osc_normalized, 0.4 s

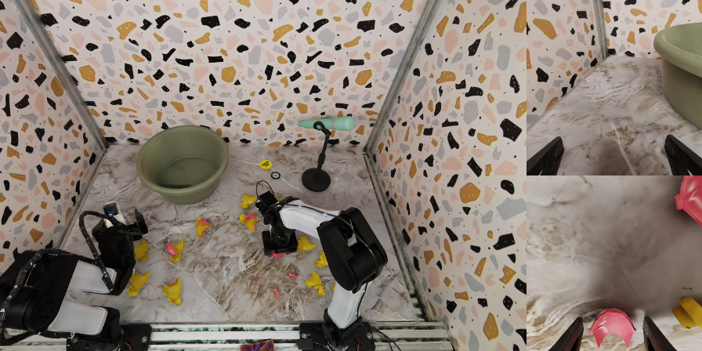R 243 -155 17, -2 0 -100, 12 -99 0, 54. L 322 350 101, 89 40 -21, 40 -92 -6, 92. Camera -161 -72 876, 65 -4 -76, -2 -100 3

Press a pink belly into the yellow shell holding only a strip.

[0.000, 0.000, 0.000, 0.000, 0.000, 0.000, 1.00, 0.000, 0.000, 0.000, 0.000, 0.000, 0.000, -1.00]
